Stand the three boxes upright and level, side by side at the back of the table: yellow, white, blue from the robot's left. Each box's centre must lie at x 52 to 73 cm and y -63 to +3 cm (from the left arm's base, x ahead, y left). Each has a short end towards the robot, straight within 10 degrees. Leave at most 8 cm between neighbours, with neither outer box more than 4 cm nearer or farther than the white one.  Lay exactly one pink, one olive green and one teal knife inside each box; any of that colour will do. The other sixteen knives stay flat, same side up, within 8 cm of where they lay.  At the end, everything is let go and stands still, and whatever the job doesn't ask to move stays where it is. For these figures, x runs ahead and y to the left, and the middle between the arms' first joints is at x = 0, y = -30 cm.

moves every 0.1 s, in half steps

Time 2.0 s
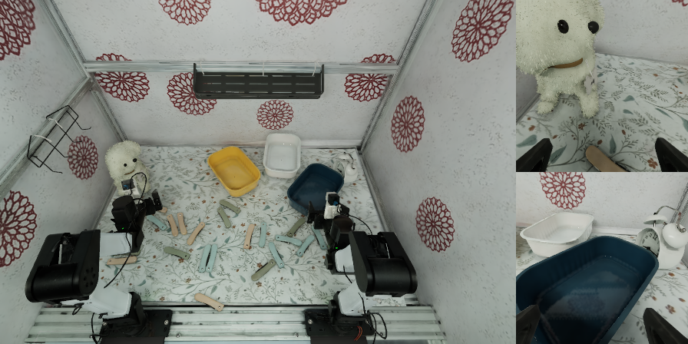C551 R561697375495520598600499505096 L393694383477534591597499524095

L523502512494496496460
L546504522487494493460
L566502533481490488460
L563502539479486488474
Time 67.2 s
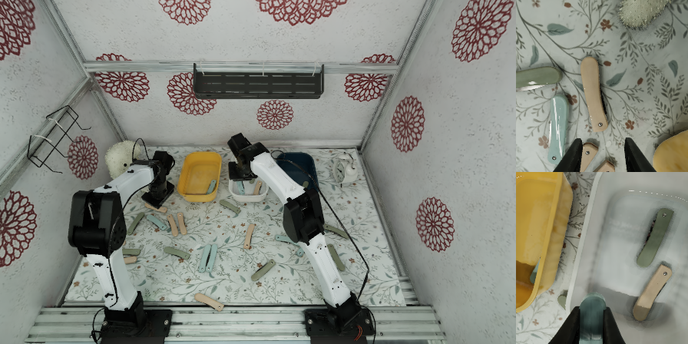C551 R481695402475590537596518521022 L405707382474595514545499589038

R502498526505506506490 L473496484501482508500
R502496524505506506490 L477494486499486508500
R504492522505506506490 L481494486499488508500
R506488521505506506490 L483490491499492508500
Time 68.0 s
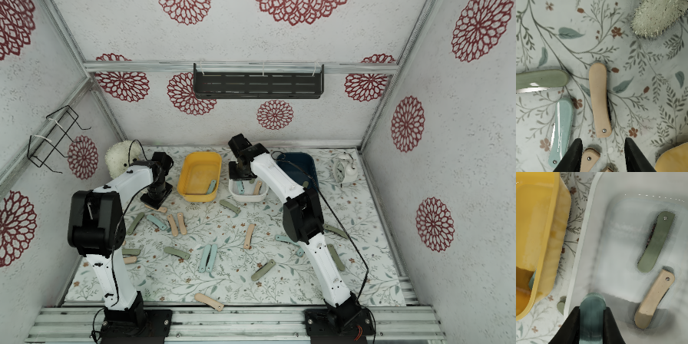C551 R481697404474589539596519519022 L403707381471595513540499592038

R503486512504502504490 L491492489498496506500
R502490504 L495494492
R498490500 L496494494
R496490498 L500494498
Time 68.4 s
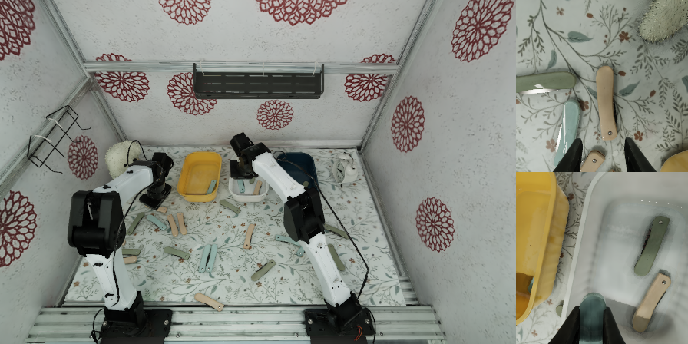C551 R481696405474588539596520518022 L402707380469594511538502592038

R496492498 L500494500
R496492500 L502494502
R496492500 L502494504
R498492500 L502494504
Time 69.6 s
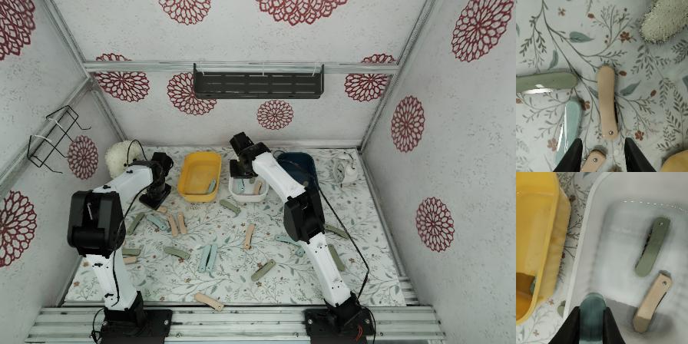C551 R481696405473588540596521519022 L402707380469594511538502592038

hold
hold
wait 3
R509510515 L502528506500496498500
R516524529 L503554510500490498500
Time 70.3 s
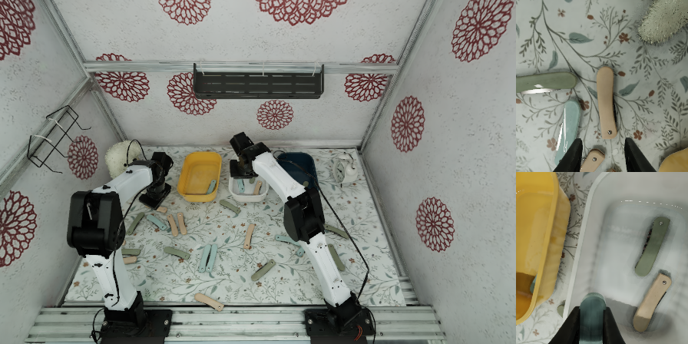C551 R481695406473588540596521519022 L402706380469594512537500593038

R509546535 L503570512500488498500
R507576539 L502586506496488500500
R499608534 L502586498494492500500
R493622532496498496490 L501578492492494499500
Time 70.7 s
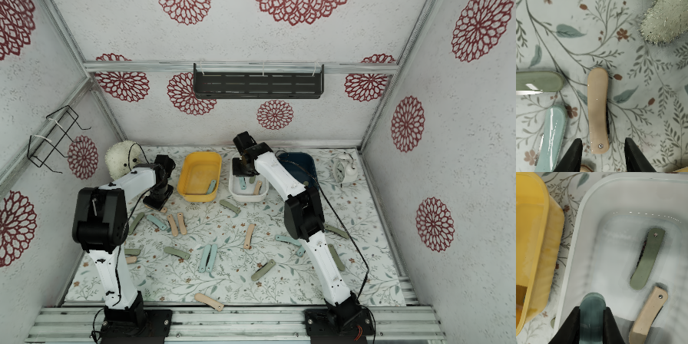C551 R482699411473587542596522518022 L402713383469594513533498594038

R494614524496498496490 L501568492494498500500
R496602522 L501564492494498502500
R499584516 L501558488492500501500
R501574514 L501550486492500501500
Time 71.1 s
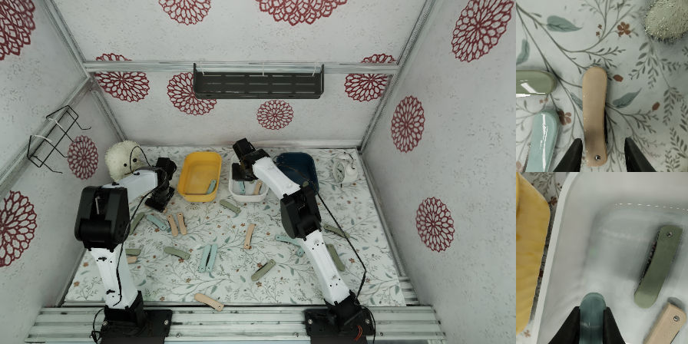C551 R481708413473587542596522518022 L402716383469594514532497595038

R503564508 L499544484492500501500
R504558506 L499542484490500501500
R506556504496498496490 L499538484490500501500
R506554502494498496490 L499538484490500501500
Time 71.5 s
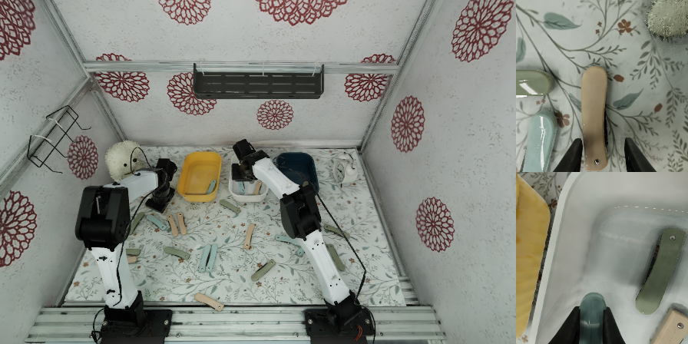C551 R481709413472586543596522518022 L402718383469594513532497595038

R506556500494498496514 L499534484490500501462
R508556501494498496508 L499522488494500502462
R508550499494498496507 L502516494498500500478
R504532498496498496500 L502514496498500500478
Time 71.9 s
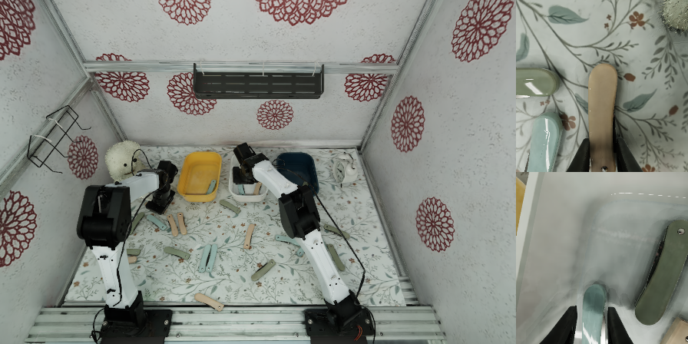C551 R482715413473588540596521518030 L402720382468594511532500595023

R502512500 L500514494498500500478
R498496502 L500514496
R498464494 L500482494
R501436484 L500448494496502498490
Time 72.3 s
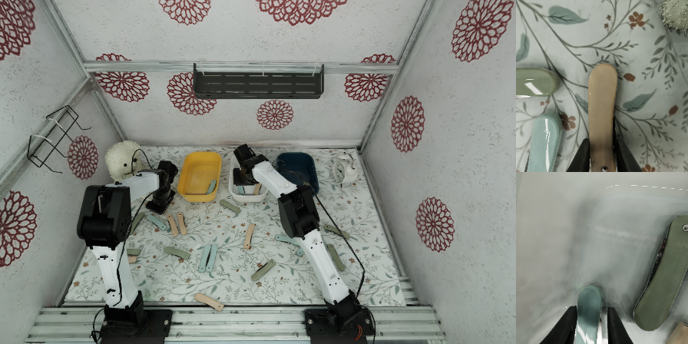C551 R482717413474588540596520519030 L402720381468594510532501595023

R504412472500502500520 L502422498498518498490
R505386464502502502520 L504398502500532498490
R506366452504506500511 L507382509504544498490
R509362443504512500500 L511370515506548498490
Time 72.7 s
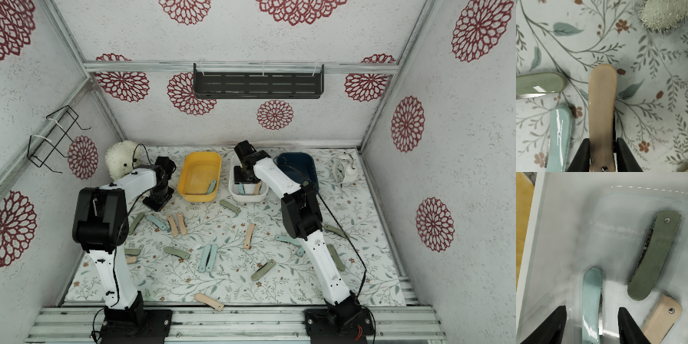C551 R484708410475589539596519518049 L403711381469594512544503590023

R510388423500516496500 L520376528506552498490
R512418407497520492500 L529386532504554498490
R512448399495520490500 L543404538502554498490
R516460399495522490500 L553418542500556498490
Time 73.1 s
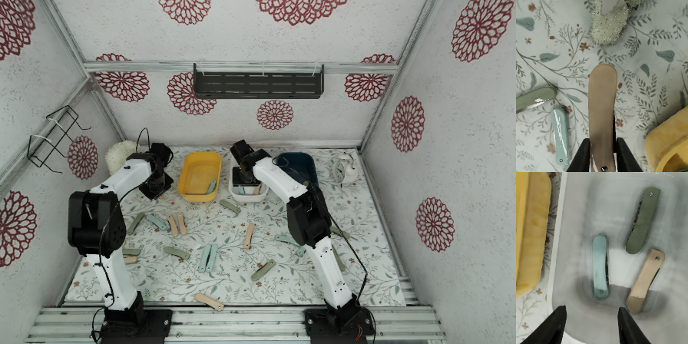C551 R485700397481591537598516512049 L406698387473594521563501578023

R520464403499524492500 L564436547500556498490
R521466409501524492500 L568460552498556500490
R519468411502524494500 L568480552496556500490
R515470417506524495500 L568484554496556500490
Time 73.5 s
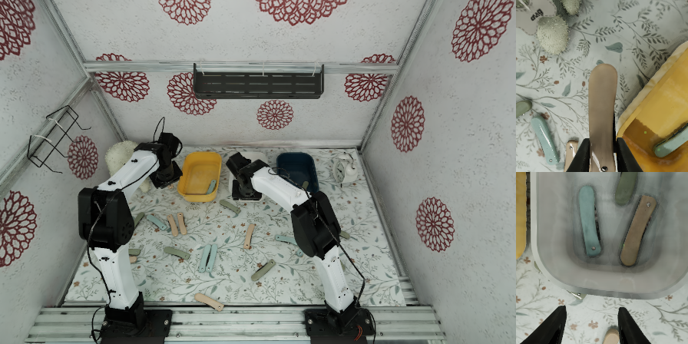C551 R488701381490594534599510503049 L416694396479594526581501559023

R515480417506526495500 L568480556500556498490
R515484419506526495500 L568476558502556498490
R516490421506526495500 L570480558502556498490
R518494423506526495500 L570482558502556498490
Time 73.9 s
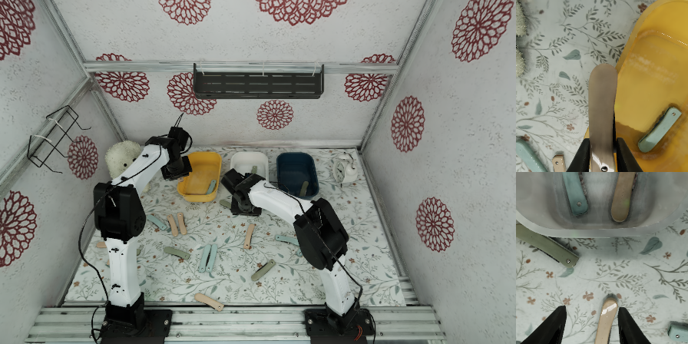C551 R490704367498595532600504495049 L425695405486595530593502537023

R514486449508520497500 L551484538502542498490
R513486457508520499500 L548486532502538498490
R513486463508518499500 L544484530502536498490
R515488457506518496500 L545482538504534496490
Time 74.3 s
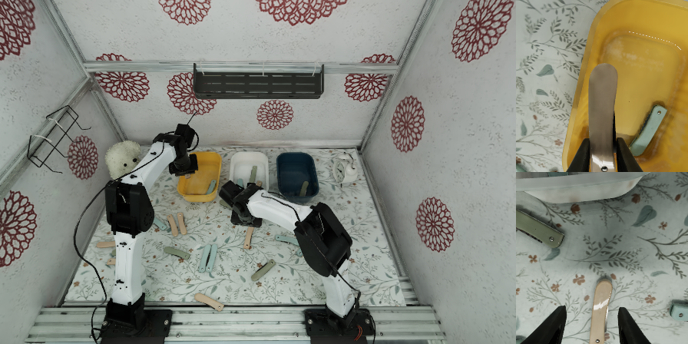C551 R492707360502595532599502488049 L431697411491595531598502521023

R509482465506514496500 L540482527504528496490
R509480469508512499500 L535484519502526496490
R512480473508512499500 L531482515502524498490
R514480473506510496500 L529482516504522496490
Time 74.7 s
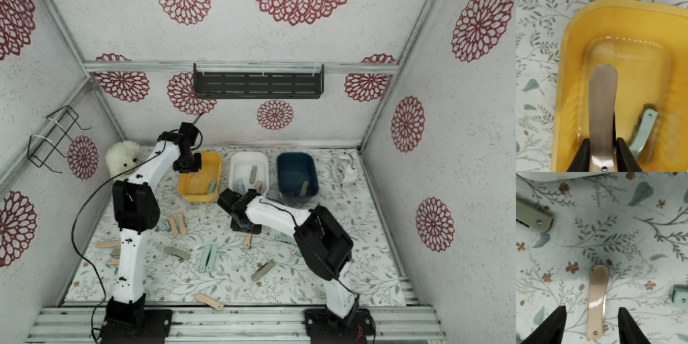C551 R492709355505595531599500484049 L434698414494595531599502511023

R510478477506510498500 L527482514504520496490
R510478479506508498500 L527482512504518496490
R514480477506508496500 L527480516506516496490
R512480477506508496500 L527480516506516496490
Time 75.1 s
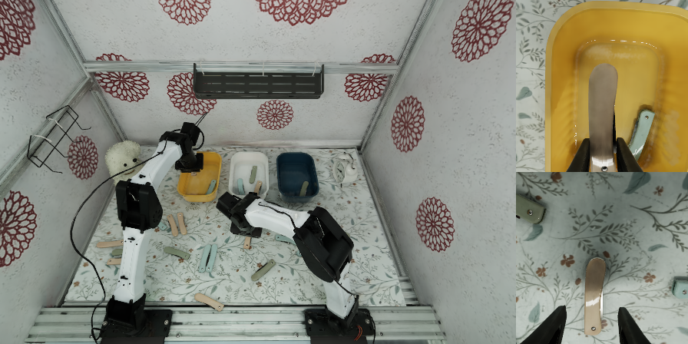C551 R493710352506595530598500482049 L436699415496595531600502505023

R510478481508508497500 L525480514506514496490
R509476487508506499500 L521478512504512496490
R511472491508506499500 L517476507504510496490
R510470495508504499500 L516474505504508496490
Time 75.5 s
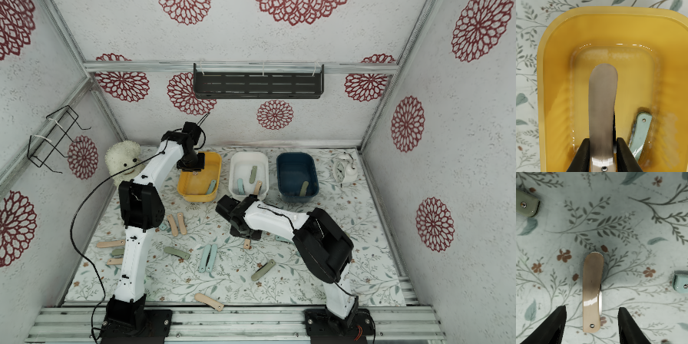C551 R493711351507595530598499481049 L437700416497595531600503502023

R508470495508504499500 L516476501504508496490
R508472495508504499500 L516474503506506496490
R508476495506504498500 L514476505506506496490
R508488495 L510478505506504496490
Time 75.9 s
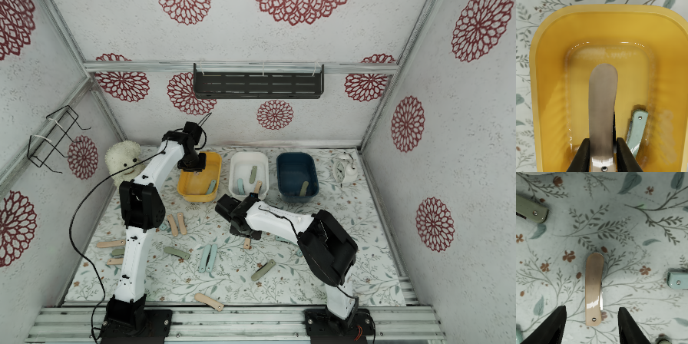C551 R493707351506594534598501479049 L439699416498595531600502500023

R508498495 L504478506506502496490
R506504496 L500482504
R502504496 L500482504
L498482504
